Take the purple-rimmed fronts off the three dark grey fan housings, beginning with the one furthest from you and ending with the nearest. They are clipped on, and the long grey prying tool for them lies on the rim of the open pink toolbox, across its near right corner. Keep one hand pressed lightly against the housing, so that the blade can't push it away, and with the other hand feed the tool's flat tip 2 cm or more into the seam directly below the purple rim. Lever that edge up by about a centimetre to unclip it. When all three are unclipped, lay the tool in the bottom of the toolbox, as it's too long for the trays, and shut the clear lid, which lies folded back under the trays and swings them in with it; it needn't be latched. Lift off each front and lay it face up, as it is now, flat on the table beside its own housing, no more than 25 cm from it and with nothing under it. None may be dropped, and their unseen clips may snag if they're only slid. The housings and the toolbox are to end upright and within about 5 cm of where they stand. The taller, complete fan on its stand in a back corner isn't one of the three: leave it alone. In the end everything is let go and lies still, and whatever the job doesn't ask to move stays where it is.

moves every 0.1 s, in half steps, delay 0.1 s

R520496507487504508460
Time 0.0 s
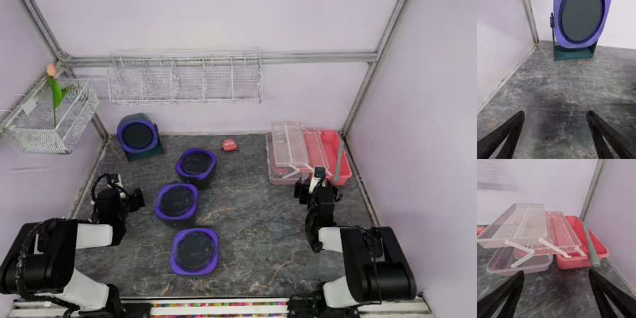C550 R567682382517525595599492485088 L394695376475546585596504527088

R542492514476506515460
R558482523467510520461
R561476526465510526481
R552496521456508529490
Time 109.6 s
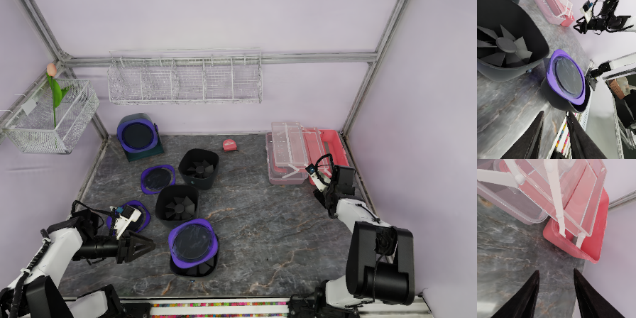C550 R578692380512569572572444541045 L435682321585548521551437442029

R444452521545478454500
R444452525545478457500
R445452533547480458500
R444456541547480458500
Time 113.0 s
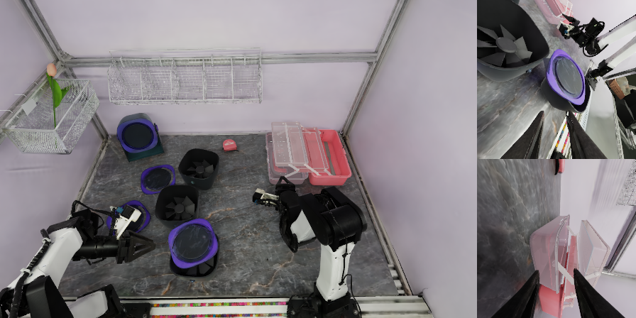C550 R541697389500524597499403524045 L435682321585548521551437442029

hold
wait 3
R498504509
R498506519
R498506526499502502500
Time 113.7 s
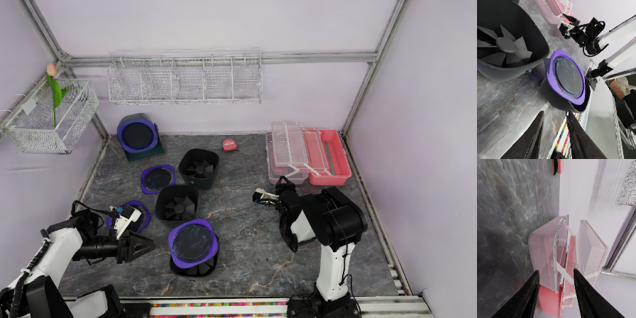C550 R540696389500523597499403523045 L435682321585548521551437442029

R498516526
R501530518493502500500
R506538512490502497500
R507538510490500497500
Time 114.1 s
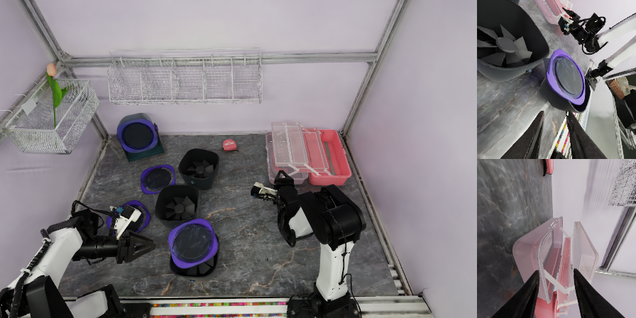C550 R539693393500520598501402520045 L435682321585548521551437442029

R506532509490500497491
R506530509490500497491
R508532509491502496485
R508526509492502497490
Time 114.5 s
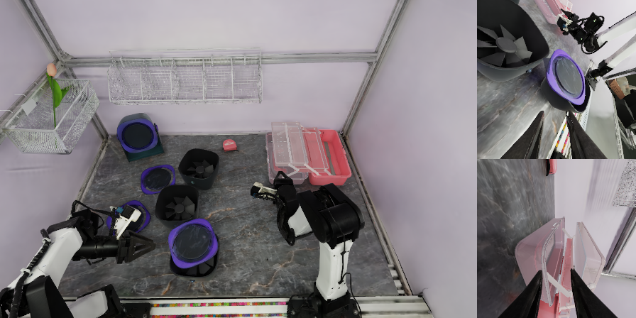C550 R539694394500521598500402521034 L435682321585548521551437442029

R509522512494502498484
R509516512496500499489
R509512512498500499487
R509506514500502500493
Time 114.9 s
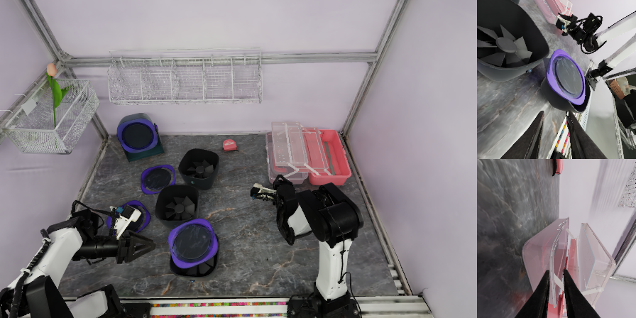C550 R539697394500525597499403525014 L435682321585548521551437442029

R509504514503502500487
R508500516503502500491
R509498514
R508498513
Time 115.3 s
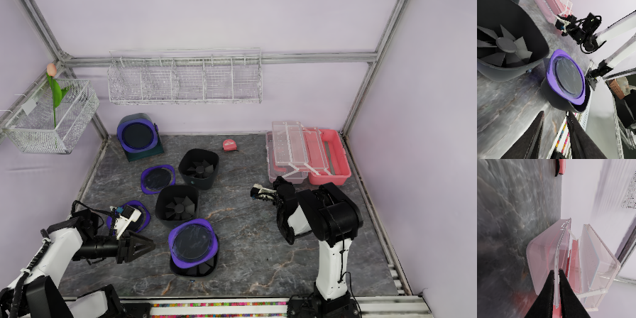C550 R539698394499526597499403526005 L435682321585548521551437442029

R509498512
R509498512
R507498510
R505498506
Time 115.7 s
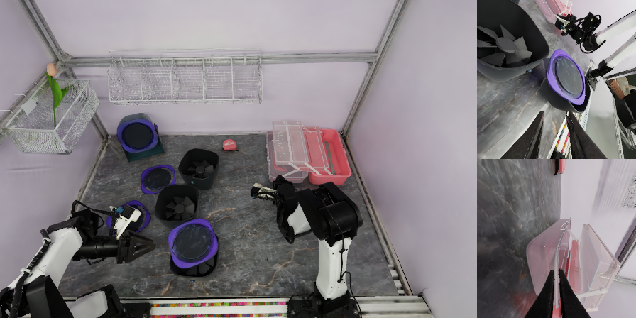C550 R539698395500526597499403526005 L435682321585548521551437442029

R503498502
hold
hold
hold
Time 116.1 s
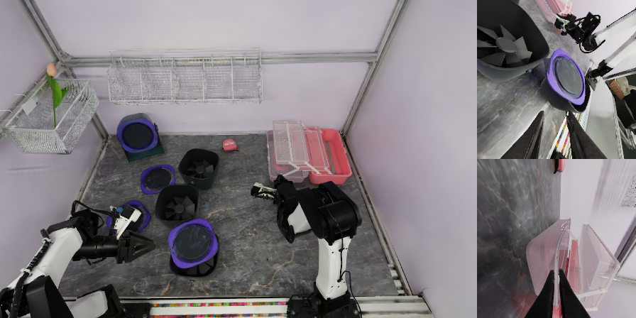C550 R539698396500525597499403525005 L435682321585548521551437442029

R501482498505506516496
R501466498512512531496
R504452498515514546496
R507442498516516555496
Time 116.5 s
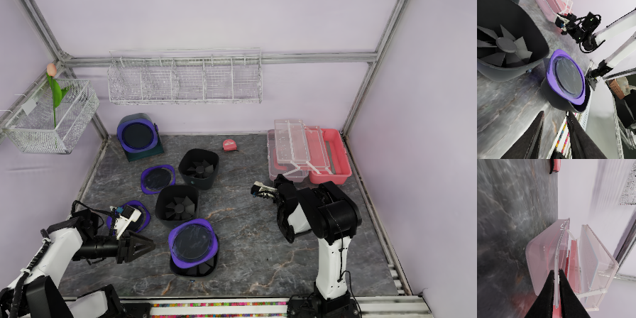C550 R539696396500522597504403522005 L435682321585548521551437442029

R512440494517514560496
R516440492516514562496
R522440491516512562496
R527444488516512562496
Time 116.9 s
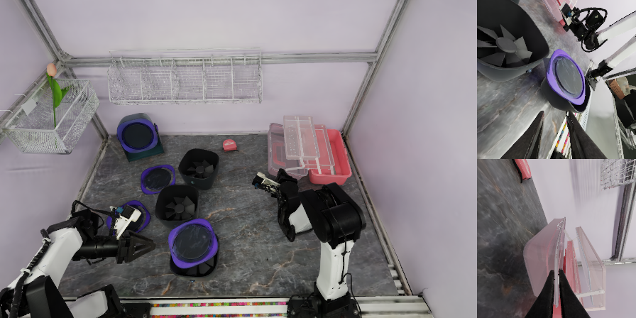C550 R540688397500514599530406514004 L435682321585548521551437442029

R531448488514510561496
R534450488514508561496
R537454488510508560496
R538456486507506560496
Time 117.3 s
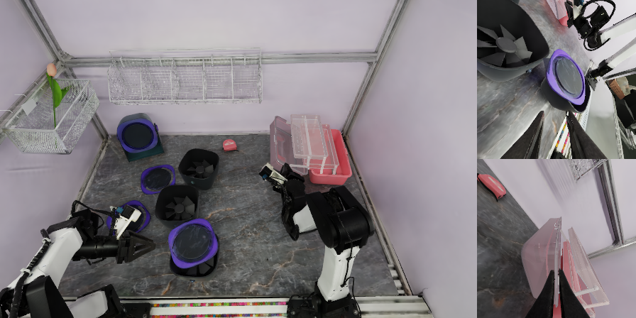C550 R544680398501506600556417505004 L435682321585548521551437442029

R541460486503504560496
R542464487500504560497
R542468487498504559497
R542472487497504558497
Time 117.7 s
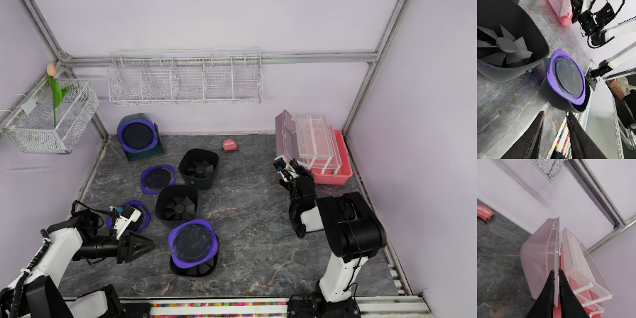C550 R550673397502503600578437500004 L435682321585548521551437442030

R545478487497502558497
R545482487497502558497
R547488488495502559497
R547492488495502559497
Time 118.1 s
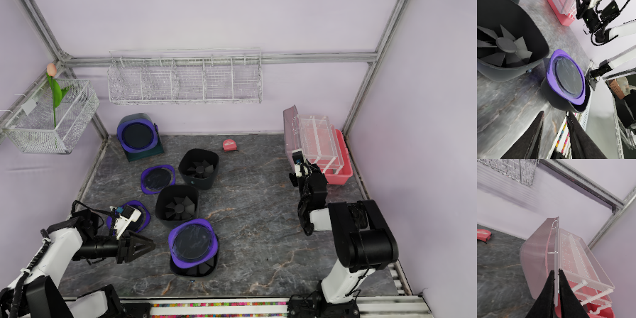C550 R557668397503502600593462498004 L435682321585548521551437442030

R547496488494502558497
R547500488494502558497
R547504491494500558497
R547508491493500560497
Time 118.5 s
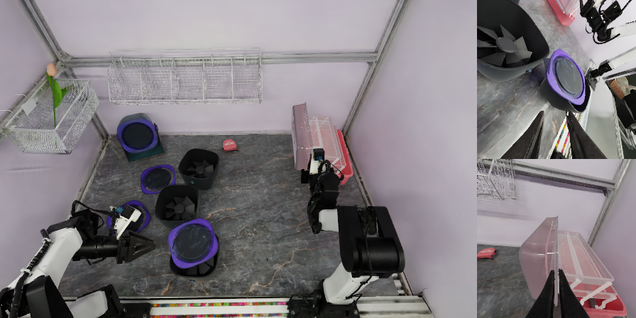C550 R566666397504501600599489497004 L435682321585548521551437442030

R544512491494500561497
R540514493494498561497
R538518493495504559497
R536522495495508559497
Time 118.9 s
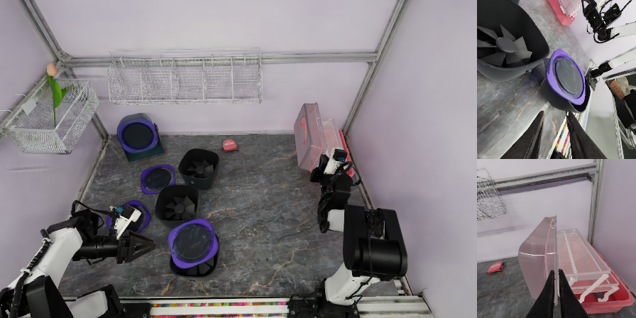C550 R575666396505502600598517495004 L435682321585548521551437442030

R532526497498512559497
R537530498498516559497
R538534496501520558497
R542536497501522558497
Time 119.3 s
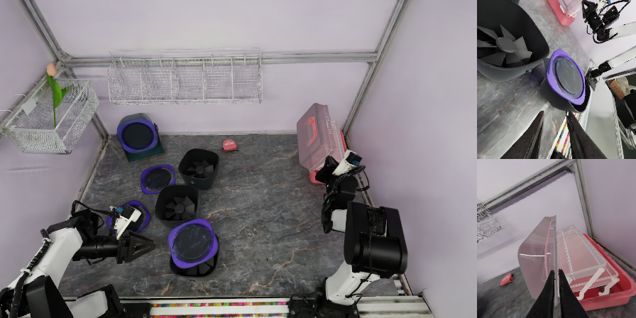C550 R581668396510502599588546490004 L435682321585548521551437442030

R545540494502524557497
R549542492504526558497
R552546491504530558497
R553548490503532555497
